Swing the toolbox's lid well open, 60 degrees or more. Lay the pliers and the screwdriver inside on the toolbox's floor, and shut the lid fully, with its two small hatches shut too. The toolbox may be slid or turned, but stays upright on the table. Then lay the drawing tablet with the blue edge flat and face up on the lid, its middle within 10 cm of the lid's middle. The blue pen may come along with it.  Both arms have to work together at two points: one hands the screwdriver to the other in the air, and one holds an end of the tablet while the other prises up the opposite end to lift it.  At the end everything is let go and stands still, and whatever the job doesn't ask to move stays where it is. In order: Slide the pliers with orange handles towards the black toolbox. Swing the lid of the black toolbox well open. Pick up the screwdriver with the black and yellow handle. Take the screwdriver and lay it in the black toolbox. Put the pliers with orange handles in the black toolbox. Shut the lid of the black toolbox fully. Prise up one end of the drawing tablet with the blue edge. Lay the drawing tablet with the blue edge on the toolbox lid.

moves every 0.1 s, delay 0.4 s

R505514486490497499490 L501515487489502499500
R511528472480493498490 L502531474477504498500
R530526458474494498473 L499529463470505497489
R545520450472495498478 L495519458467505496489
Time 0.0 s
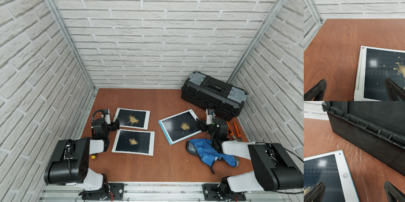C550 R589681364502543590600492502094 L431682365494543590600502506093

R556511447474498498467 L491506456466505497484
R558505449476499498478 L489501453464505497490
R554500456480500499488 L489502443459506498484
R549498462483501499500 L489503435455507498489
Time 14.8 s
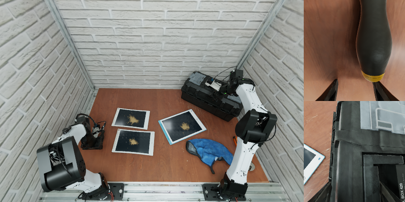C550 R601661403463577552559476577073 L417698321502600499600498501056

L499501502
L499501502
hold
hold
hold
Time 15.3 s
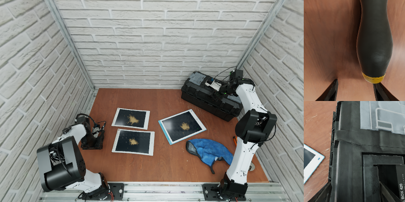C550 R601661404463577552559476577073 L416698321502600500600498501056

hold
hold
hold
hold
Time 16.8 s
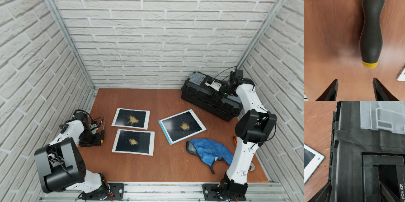C550 R601661404463577552559476577073 L416687326502600500599498511056

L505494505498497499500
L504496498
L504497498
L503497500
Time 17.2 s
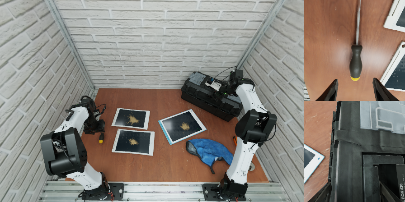C550 R601661404463577552559476577073 L419682342501600502599499516056

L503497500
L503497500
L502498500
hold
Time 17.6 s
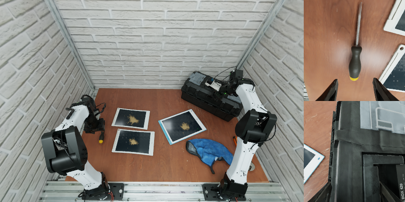C550 R601661404463577552559476577073 L419682341502600500598498518056

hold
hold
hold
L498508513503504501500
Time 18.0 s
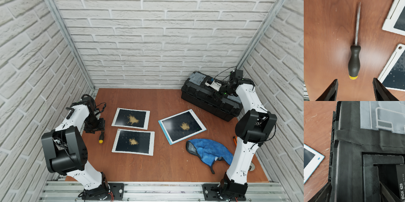C550 R601661404463577552559476577073 L420681341502600500598498518056

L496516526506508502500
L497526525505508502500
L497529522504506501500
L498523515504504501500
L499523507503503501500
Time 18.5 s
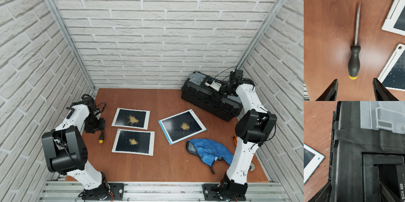C550 R601661404463577552559476577073 L420683342502600499599498516056

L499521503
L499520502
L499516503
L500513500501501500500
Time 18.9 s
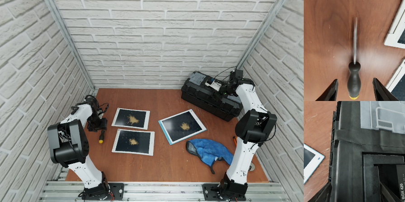C550 R601661404463577552559476577073 L419690347501600501599498512056

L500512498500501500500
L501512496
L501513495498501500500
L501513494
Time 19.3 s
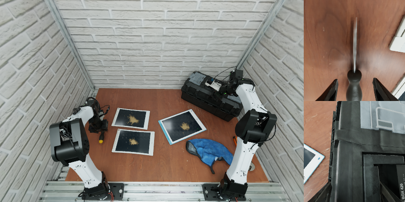C550 R601661404463577552559476577073 L419694347501600502599498512056

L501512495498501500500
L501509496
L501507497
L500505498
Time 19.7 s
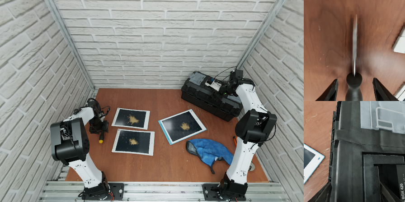C550 R601661404463577552559476577073 L420697346502600501599498512055

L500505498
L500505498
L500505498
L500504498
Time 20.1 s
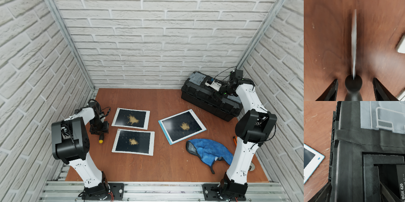C550 R601661404463577552559476577073 L420698346502600500599498512055

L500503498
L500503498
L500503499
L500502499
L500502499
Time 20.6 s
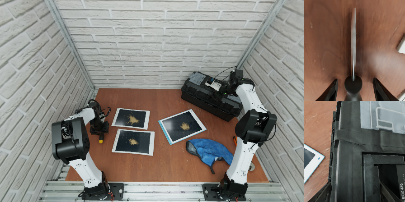C550 R601661404463577552559476577073 L420698346502600500599498511055

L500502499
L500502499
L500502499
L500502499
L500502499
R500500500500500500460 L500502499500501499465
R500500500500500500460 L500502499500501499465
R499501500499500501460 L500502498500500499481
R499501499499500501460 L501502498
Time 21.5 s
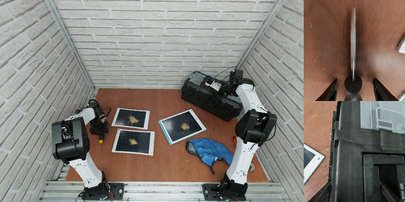C550 R601661404463577552559476577073 L420698346501600499599499511055

R499501499499500500460 L501502498
L500502498
R499497497498500501490 L500502498499499500506
R499493494496500501490 L500502498
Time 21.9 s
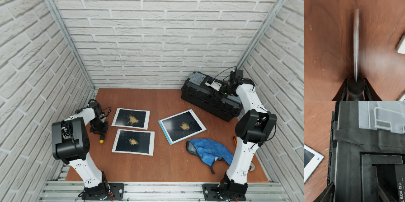C550 R602661404463577552559476577062 L420698346501600500599499510025

R501486499499501500490 L503492487497499499500
R502479504502503500490 L506482476494499498500
R503477506504503499490 L507478473493500498500
R503477505505505499490 L507465473495499498500
R504477504506508499490 L506454477
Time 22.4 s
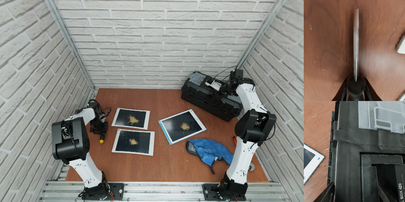C550 R602661404463578550559478577062 L420698346501600500599499510025

R504477503506509499490 L505451481501499500500
R505478500506513499490 L503452487504499501500
R506478499505516499490 L501455494505499501500
R508479498505519499490 L500465498505499501500
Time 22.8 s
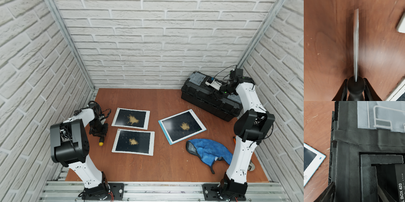C550 R602661404463579549560480577061 L422694339503600495599498510025

R510479499505520499490 L500474501504499501500
R511479500506521498490 L500481500
R513479501506522498490 L500484501
R515479502506523497490 L500484502503499500500
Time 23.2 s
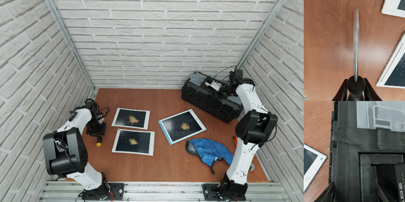C550 R601661402466579551564480574061 L423685336502600497600498510025

R517479503506524497490 L500484502503499500500
R519480504506524497490 L499485503503499500500
R521480505507525496490 L499489502
R524480505507526496490 L500495500
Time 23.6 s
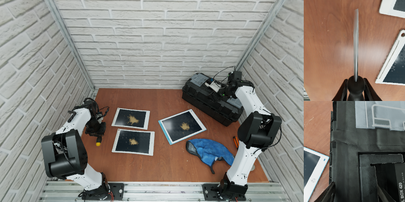C550 R600661398472580553574482565060 L423683336502600497600498510025

R525480505507526496490
R526480506506526495490
R527481506506527495490
R528481506506527495490
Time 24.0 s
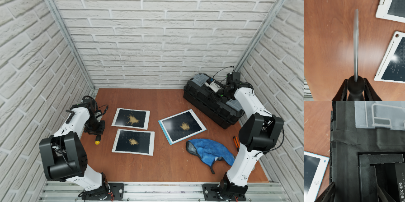C550 R600661397479580556581483555060 L422679336501600500600499510025

R530481506507527494490
R530479509508525494490
R529477512509523493490
R527483511509520493490
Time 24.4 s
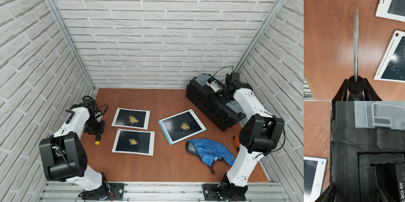C550 R602661397486581557587484546060 L422679336501600499599499510025

R525487511509516493490
R523489510509514493490
R522492509508513493490
R522495508507513493490
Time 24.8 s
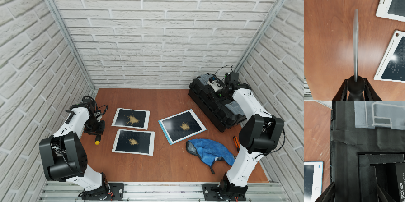C550 R604661397493581558592484534059 L422679336502600499599499510025

R521498507506512494490
R521501506505512494490
R521503505504512494490
R520503505503512494490
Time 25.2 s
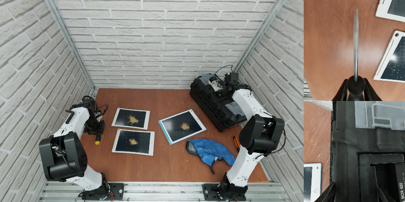C550 R604661397494580560593483532059 L422679336502600499599498510025

R521503505503512494490
R521503505503512494490
R521503505503512494490
R521503505503512494490
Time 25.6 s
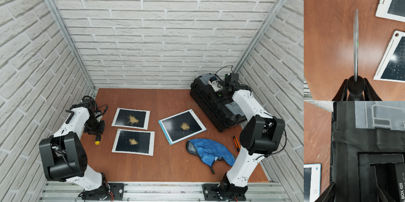C550 R604661397495579561593482532059 L422679336502600499599498510025

R521503505503512494490
R521503505502512494490
R521503505503512494490
R521503505502512494490
R520503505502512494490
R519503504501511495490
R500500500500500500490
R500500500
hold
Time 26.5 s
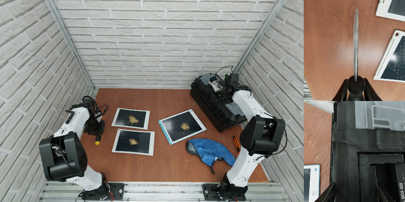C550 R605661398496578562594481529059 L423679336502600499599498510025

hold
R499499499501500497490
R497498499502500493490
R497496499504500488490
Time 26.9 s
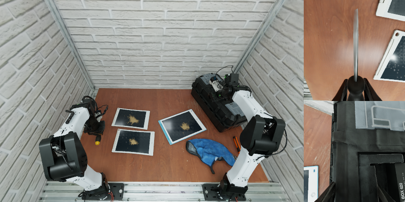C550 R606660398498578562594481528059 L423679336502600499599498510025

R498494499505501482490
R499490500508502476490
R500487501510503471490
R497486500511503467490
R495486499512503465490
R493486499513503464490
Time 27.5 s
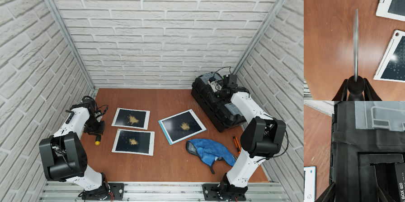C550 R604660398504575566592471527059 L423679336502600499599498511025

R492486499513503464490
R492487499513503464490
R491487499513503465490
R491488498513503466490
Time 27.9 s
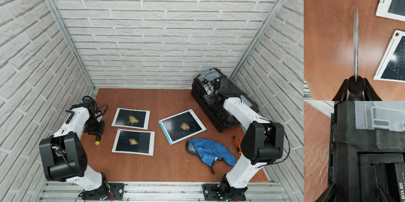C550 R600657396527562574577440522059 L423679336502600499599498511025

R489487498513502466490
R489488497513502467490
R488489497513501467490
R488493497511501470490
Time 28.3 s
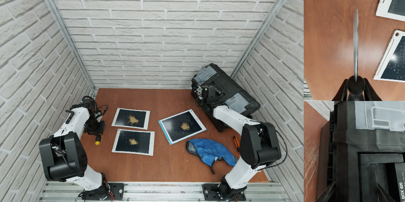C550 R595656395543543579555418514059 L423679336502600499599498511025

R489497497509500473490
R492500498506500479490
R493504499503499484490
R496502500501499490514
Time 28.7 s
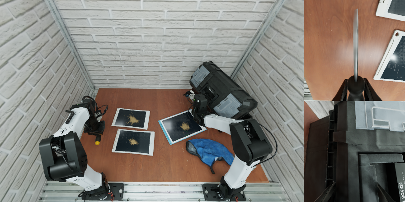C550 R590658393554515583523403503059 L423679336502600499599498511025

R498501500499499494514
R499500501499499496513
R499494503499499497500
R499494503499499497500
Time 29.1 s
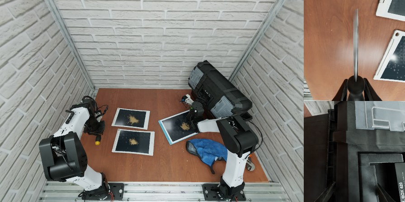C550 R588659392555501583506400497059 L423679336502600499599498511025

R498494503499499496500
R499494503499499496500
R498494503499499497500
R493494496500500499500
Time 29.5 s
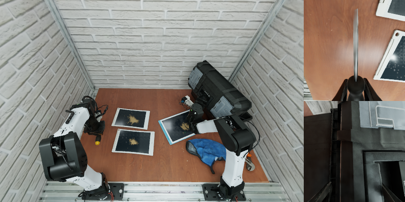C550 R588661391555501583505400497072 L423679336502600499599498511025

R489493489501501500500
R482494482 L519496508505497490500
R478494476 L537492516510493481500
R474491474503500501500 L560483526516492471500
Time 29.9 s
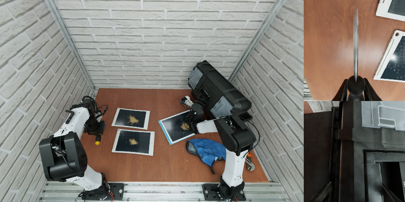C550 R588661391556501583502400499072 L423679336502600499599498511025

R474485475505500502500 L575476533520492465500
R473488478505497509500 L586469538522495461500
R472495480505494517500 L589464540523497459500
R464499479502487530500 L590459541523499458500
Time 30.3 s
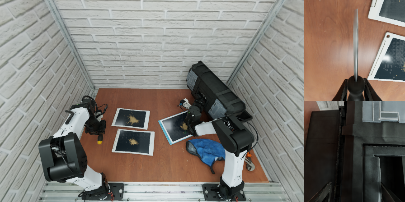C550 R583664386557503582499400504072 L429678338514599506598486515025

R457502478499481541500 L589455542523501458500
R454497476494478553494 L589449541524504459500
R451494474490477561494 L587444540525506459500
R448493470482476565494 L587439537526508461500
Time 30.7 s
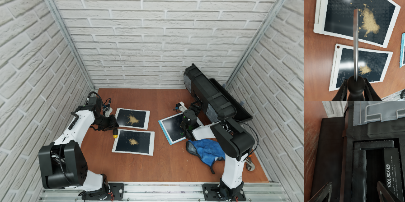C550 R576664380555506584506400503072 L450671345542588523588455514025

R445492468477476567500 L585434535526509462500
R445486466471477568500 L584430532527509463500
R448482463467478567500 L581432529526509464500
R452476460463479565500 L577439523524508465500
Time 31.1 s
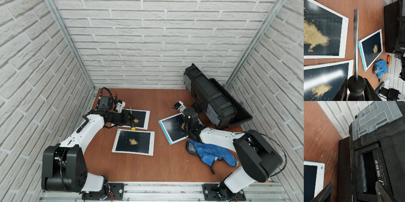C550 R565659373525530592554417512066 L479661355573559536563422499025

R452471455460479564500 L574440519524507466500
R454465454458480562500 L567446514522506469500
R456459453458481560500 L561451512521504472500
R463458458462483552500 L548458512518502477500
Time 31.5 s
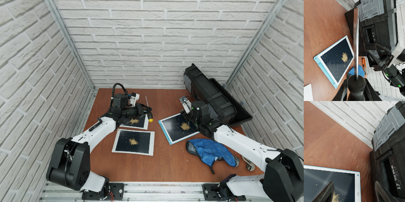C550 R554652368482552583587468539065 L504647362589527537536409480025

R468460464465485545500 L537463511516501482500
R476469473473487533500 L521469508513500487500
R482477481480490523500 L510474507511499490500
R486484484487492515500 L504478506510498493500
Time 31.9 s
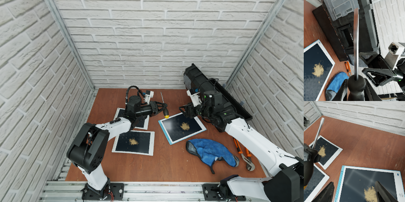C550 R545642360442556560581532549065 L524642364595503531513406470025

R488486486493494510500 L504482505509498494500
R490488488496495507500 L504484505508498495500
R492488490498496506500 L504485505508498495500
R492489491498496505500 L503487504507499496500
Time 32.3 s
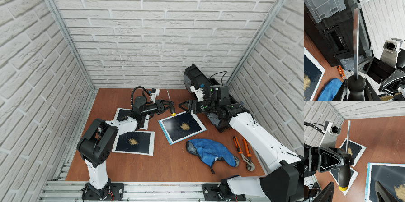C550 R541637357426550545567560544065 L529639364596495529505406465025

R493489492499496504500 L502490502506499497500
R494490493500497503500 L501493500504500498500
R496491495500498502500 L501496499
R498494497 L501498499
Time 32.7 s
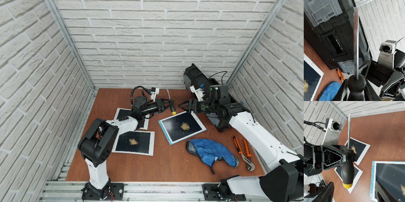C550 R541636356424549542564563543065 L529636366595491531504408462025

R499495498
R499497499
R500498499
hold
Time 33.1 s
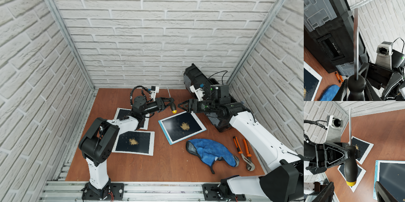C550 R540635355422548540562566543065 L529634366594488531502409459025

hold
hold
hold
hold
hold
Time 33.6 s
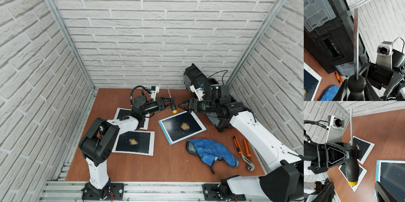C550 R540634354421548540562566543065 L529634366594488531502409458025

hold
R493501507504503501500
R487500515508506502500
R482508513507505502500
R484516510504504501500
R488519507502504501500
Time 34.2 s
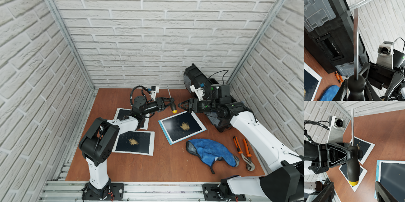C550 R539633354421547540562566543065 L529634366594488531502409458025

R492516506501503500500
R493516506500503500500
R494514506
R494517506
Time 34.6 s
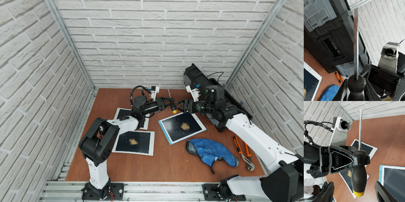C550 R533635355421544543561564547065 L529635366595489531502409459025

R496518506498502499500
R496518506497502499500
R496520505497502499500
R495522504496501499500
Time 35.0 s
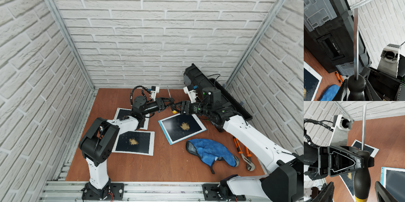C550 R530636355421543544561564547065 L529635366595489531502409459025

R495522504497501498500
R497520505497501498500
R499518505497502499500
R500517505497502499500
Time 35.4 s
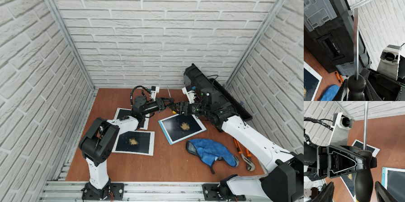C550 R529637355421543544560564547065 L529635366595489531502409459025

R501517505497502499500
R501517505497502499460
R501517505498502499460
R499512503498500500474
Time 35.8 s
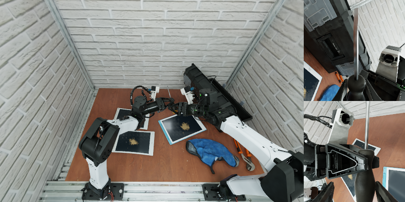C550 R528638354421543543560564547065 L529635366595489531502409459025

R494505497499498501492
R495504497499498500492
R495504497499498500492
R496503497 L501498499
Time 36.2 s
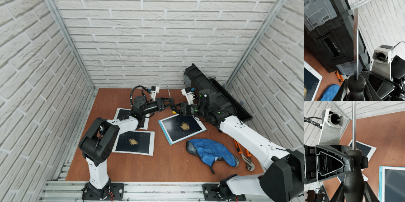C550 R529641356423545545563564544030 L529635366595489530503409459025

R496503496 L501498499
R496503496 L502498499
R497503496 L502498498
R497503496 L502498498
